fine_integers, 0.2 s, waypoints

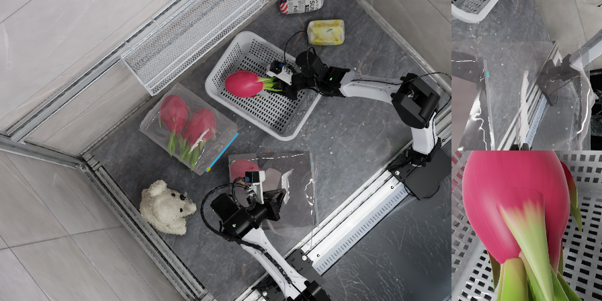R 506 -76 69, 52 61 -60, 60 -76 -26, 16. L 225 156 225, -6 -90 -44, -46 -36 81, 2. Camera 305 304 1351, 11 -9 -99, -65 -76 0
50556,-7641,6918,-23443,-6510,-10035,1592,22539,15635,22547,19623,-5209,2404,202

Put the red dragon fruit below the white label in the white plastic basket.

51305,-7405,5394,-23433,-6423,-10108,878,22552,15621,22566,19615,-5203,2410,0
